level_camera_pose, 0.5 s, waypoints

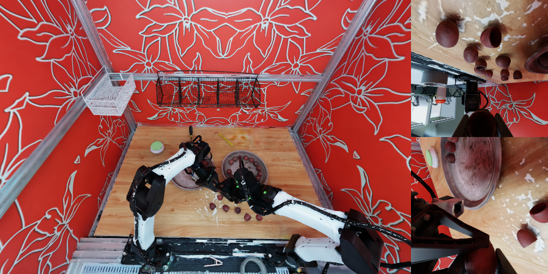R 68 727 329, -66 65 39, 56 76 -32, 29. L 55 733 337, 62 68 -39, 53 0 85, 28. Camera 861, 0 75 66, 100 -1 0
R517682332434565539556576468029 L514683334562568461553500585028

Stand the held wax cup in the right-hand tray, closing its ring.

R517682332434565539556576468023 L514683334562568461553500585052
